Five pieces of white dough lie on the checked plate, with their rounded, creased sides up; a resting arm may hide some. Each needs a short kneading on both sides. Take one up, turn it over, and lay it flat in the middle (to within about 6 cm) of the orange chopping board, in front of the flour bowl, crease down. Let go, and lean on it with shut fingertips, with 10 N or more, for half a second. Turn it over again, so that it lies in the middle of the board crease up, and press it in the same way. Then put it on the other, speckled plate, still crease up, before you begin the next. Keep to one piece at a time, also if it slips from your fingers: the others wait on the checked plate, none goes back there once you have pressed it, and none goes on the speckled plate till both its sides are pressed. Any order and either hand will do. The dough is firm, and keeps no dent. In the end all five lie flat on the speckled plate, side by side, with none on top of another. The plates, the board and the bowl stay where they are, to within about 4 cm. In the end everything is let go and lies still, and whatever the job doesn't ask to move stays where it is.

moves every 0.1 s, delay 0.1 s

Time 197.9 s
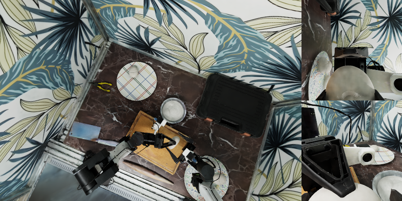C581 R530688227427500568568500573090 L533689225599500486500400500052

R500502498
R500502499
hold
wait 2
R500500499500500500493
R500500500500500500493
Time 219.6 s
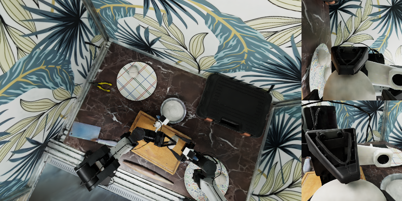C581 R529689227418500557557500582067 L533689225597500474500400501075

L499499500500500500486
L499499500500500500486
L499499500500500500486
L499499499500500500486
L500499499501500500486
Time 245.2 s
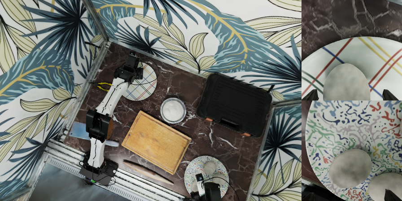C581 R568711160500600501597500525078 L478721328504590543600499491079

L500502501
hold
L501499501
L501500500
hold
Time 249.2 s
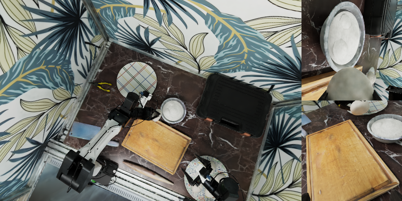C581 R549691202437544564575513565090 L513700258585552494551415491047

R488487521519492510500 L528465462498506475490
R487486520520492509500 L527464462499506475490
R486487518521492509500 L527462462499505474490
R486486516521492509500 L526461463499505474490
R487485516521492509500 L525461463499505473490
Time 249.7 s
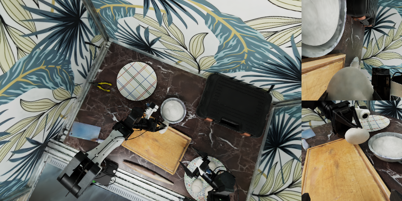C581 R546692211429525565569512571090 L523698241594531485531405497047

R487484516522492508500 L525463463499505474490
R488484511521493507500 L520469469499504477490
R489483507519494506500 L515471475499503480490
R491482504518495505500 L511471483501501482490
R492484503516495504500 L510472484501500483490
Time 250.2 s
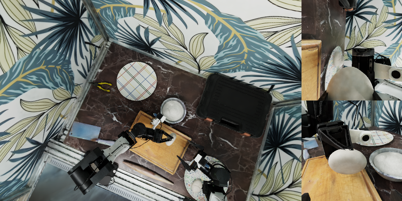C581 R543692217424510564565508576090 L531695228597513478513401502047

R487487506513496503500 L506476488501500486490
R482487509510497501500 L503480494502499489490
R478486513509498500500 L499481500502498492490
R481490514507500500500 L499484500503498494490
R485496514504502500500 L498486500502499495490
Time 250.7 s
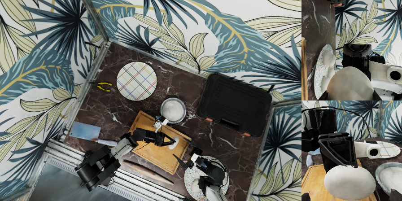C581 R537689220420502560560502580090 L533692225597504477505400502047

R489500512503503501500 L498487500502499495490
R491499511503503501500 L498487500502499495490
R493499510502503500500 L499489500502499496490
R494497508503502500500 L499492500502500497490
R495498507503502500500 L499494500
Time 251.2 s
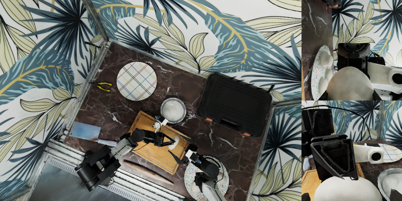C581 R531688225420501560560501580090 L533690225598501478501400501047

R494500507 L500495500
R494502506 L500497499
R496502505
R499502503
R501502502
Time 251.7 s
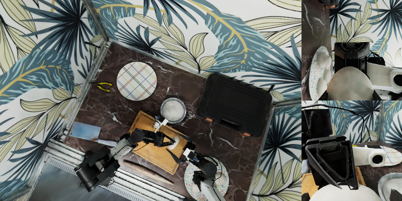C581 R530688227420500560560500580090 L533689225598500478500400500047

R500502501
R500502501
R500502501
hold
hold
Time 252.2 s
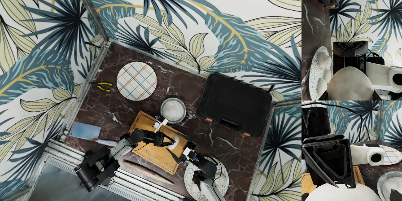C581 R530689227421501561561501579090 L533689225598500478500400500047

hold
hold
hold
hold
R500502499
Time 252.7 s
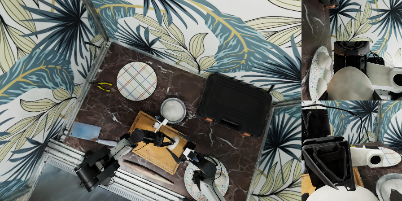C581 R530688227421499562562499579090 L533689225598500478500400500047

R500502499
R500502499
R500502499499500500493
R500503499499500500493
R500503499499500500486
R500502499499500500486
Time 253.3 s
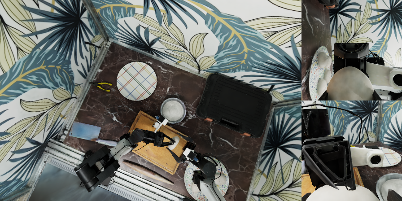C581 R530688227421500561561499579082 L533689225598500478500400500047

R501501500499500500486
R502500501500500500486
R503500501500501500486
R502500501500500500486
R501500501500500500486
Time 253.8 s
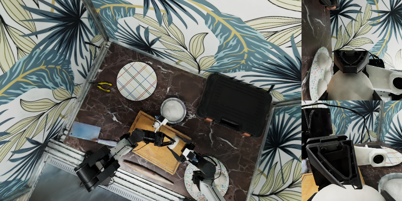C581 R529688226421500561561499579067 L533689225598500479500400501047

R500500501500500500493
R500500500500500500493
R500500500500500500493
L500500499500501500528
L500500499500501500528
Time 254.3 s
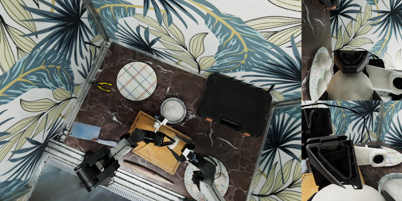C581 R529689226421500561561500579067 L533689225598500479500400501055

L486500502500500500519
R500497500 L473501508
R505497497495502495490 L462502511500496501500
R510497494489504490490 L457504514499494502500
R510500489484506485490 L458505512499493502500
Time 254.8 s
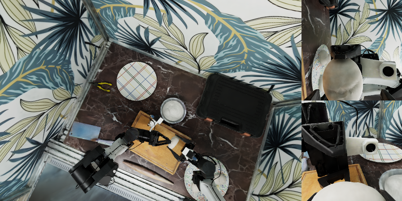C581 R529690226421504561561502579067 L525688227598499479499400500074

R508506485482506483490 L459506512499493502500
R498521487477506482490 L460506513498493502500
R490529491474506481490 L461506514498493501500
R482527494474506481490 L463506514498493501500
R482521496476506480490 L464507514498493501500
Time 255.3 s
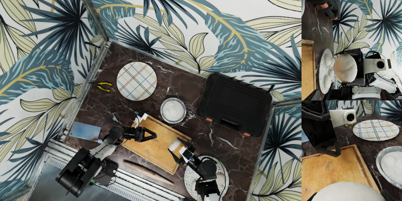C581 R529693223430533563568507573067 L509688234599499489499400498074

R485516498478508480490 L465505513497493502500
R486514499479508480490 L465505513497493502500
R487517498478508481490 L467505512496494502500
R487522498477509481490 L468510511495494502500
R488523496476509481490 L471511509494494502500
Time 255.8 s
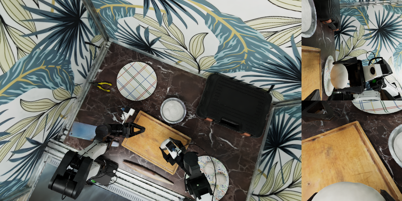C581 R520699223447567552575508565067 L493686242600499499499400495074

R488521496476509481490 L472510508494494502500
R489519496477509481490 L482508504494496501500
R490519495477509482490 L491507500494497501500
R492521492476509481490 L498508497494499501500
R493522490476509481490 L499508498493498501500
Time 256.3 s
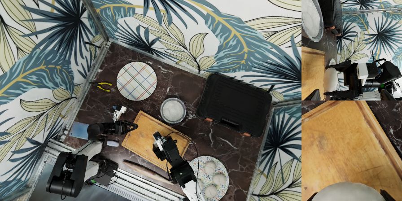C581 R513708225468588535582507557067 L487687244600500503500400495074

R497521488477508481490 L499508499494498501500
R500519486479507483490 L499508500493498501500
R504515485481506485490 L499508501494498501500
R506512485484505488490 L499506502495498500500
R506509486487504490490 L500504502497498500500
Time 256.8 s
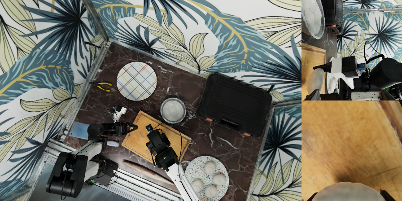C581 R510716225487598515587504549067 L486688243600500503500400498074

R505507486488504491490 L500503502497498500500
R503506488489503491490 L500501502
R502506489490502492490
R502506489490502492490
R503503488492501494490
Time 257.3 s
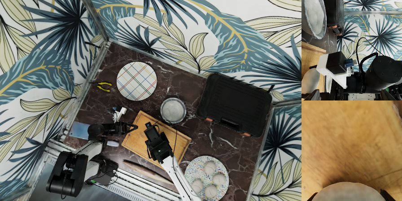C581 R510719225494600507589502546067 L486689244600500505500400501074

R503500489494501495490
R503499489495500497490
R502498490496500497490
R501498490496500497490
R501498491496500498490
